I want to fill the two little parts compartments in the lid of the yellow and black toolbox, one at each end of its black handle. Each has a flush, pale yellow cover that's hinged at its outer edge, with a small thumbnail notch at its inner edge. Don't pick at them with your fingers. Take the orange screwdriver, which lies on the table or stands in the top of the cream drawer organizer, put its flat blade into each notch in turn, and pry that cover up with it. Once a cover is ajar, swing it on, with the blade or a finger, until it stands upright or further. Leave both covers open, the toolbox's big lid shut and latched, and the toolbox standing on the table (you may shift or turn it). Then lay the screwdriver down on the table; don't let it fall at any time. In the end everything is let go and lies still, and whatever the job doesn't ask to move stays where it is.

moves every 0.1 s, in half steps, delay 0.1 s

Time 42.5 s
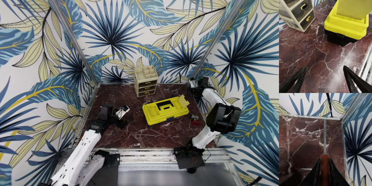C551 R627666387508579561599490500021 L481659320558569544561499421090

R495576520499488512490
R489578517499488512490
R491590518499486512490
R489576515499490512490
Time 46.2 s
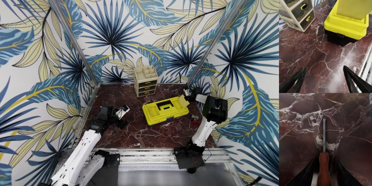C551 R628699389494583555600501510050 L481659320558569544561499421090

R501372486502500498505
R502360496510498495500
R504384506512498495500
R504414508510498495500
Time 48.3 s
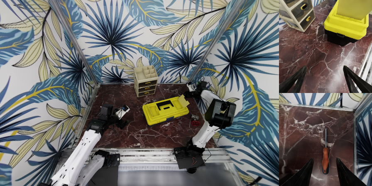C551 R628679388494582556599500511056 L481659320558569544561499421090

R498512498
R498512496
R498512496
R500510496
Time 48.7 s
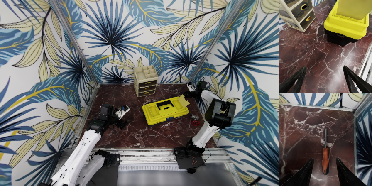C551 R628679388494582557599500511056 L481659320558569544561499421090

R500506500
hold
hold
hold
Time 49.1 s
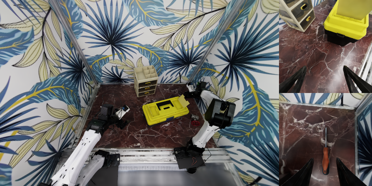C551 R628681387494583556599500510056 L481659320558569544561499421090

hold
hold
hold
hold
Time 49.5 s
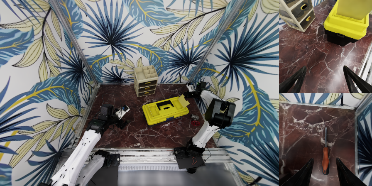C551 R628681387494583555599500510056 L481659320558569544561499421090

hold
hold
hold
hold
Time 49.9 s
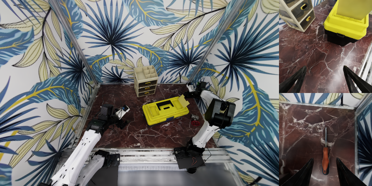C551 R628681387494583555599500510056 L481659320558569544561499421090

hold
hold
hold
hold
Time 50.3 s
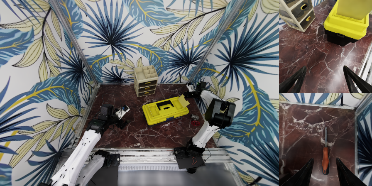C551 R628681387494583555599500510056 L481659320558569544561499421090

done
